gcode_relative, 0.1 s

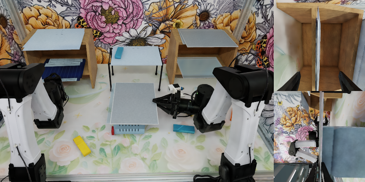R 291 -90 134, 23 97 0, 0 0 -100, 6. L 443 350 118, 96 27 -4, 3 2 100, 71. Camera -246 11 664, 75 -3 -66, -3 -100 2

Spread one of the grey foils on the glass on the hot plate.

T1 G91 G1 X-0.6 Y-8.4 Z-0.4 A0.0 B0.0 C0.5 S19.7
T2 G91 G1 X0.0 Y0.0 Z0.0 A0.0 B0.0 C0.0 S69.9
